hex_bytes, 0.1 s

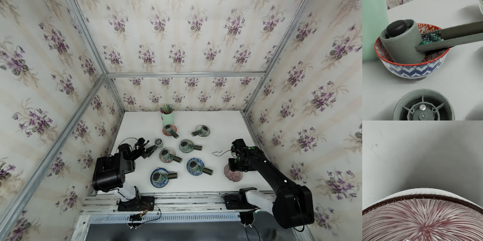R 333 816 299, 0 100 5, 100 1 -3, 31. L -206 790 456, 64 22 74, 75 6 -66, 49. Camera 896, 0 76 65, 100 -1 0

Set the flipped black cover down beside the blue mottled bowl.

81779E7C489883B82FFFF8A388E81474F81781E727
